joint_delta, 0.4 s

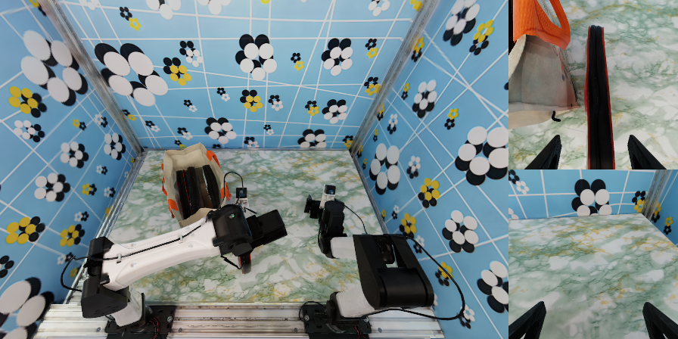R joints 2 91 21 48 9 3, 390 -323 82, 92 -14 -36, -15 -99 1, 93. L joints -70 105 102 -78 -34 -69, 218 -12 209, 57 7 -82, 5 -100 -5, 61. Camera -46 -52 798, 64 0 -77, 0 -100 0

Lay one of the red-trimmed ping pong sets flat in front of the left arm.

L513488472546485519499
